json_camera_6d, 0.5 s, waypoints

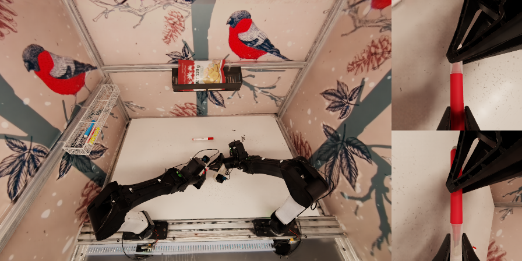R 76 196 859, -86 27 44, -45 -81 -38, 14. L 25 235 824, 39 18 91, 76 50 -42, 14. Camera 881, -1 -64 -77
{"right": {"position": [0.076, 0.196, 0.859], "rotation": [-0.254, 0.523, -0.813, -0.449, -0.809, -0.380], "gripper": 0.014}, "left": {"position": [0.025, 0.235, 0.824], "rotation": [0.525, -0.849, -0.058, 0.759, 0.498, -0.420], "gripper": 0.014}}

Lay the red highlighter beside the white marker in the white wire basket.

{"right": {"position": [0.083, 0.193, 0.858], "rotation": [-0.275, 0.523, -0.807, -0.456, -0.810, -0.370], "gripper": 0.028}, "left": {"position": [0.024, 0.238, 0.822], "rotation": [0.536, -0.842, -0.064, 0.747, 0.508, -0.428], "gripper": 0.000}}
